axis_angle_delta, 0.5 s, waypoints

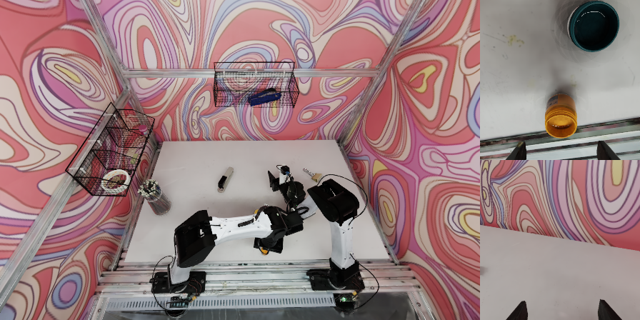R 455 -111 95, 94 34 -3, 34 -94 1, 59. L 108 -39 68, 0 1 -100, -21 -98 0, 53. Camera -124 67 892, 64 -1 -77, -1 -100 0

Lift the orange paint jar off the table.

right position: 0.0 0.0 0.0; gripper: 6.0
left position: -0.3 0.1 -4.3; rotation: 0.21 0.08 -0.98 0.5; gripper: 5.4
